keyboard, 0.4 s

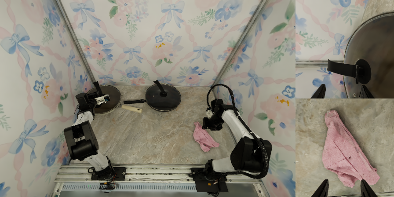R 415 767 369, 1 100 5, 99 0 -13, 49. L -357 693 590, 7 35 93, 22 91 -36, 53. Camera 882, 1 77 63, 100 -1 0

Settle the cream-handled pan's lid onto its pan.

R> r21 L> a1 r5 s11
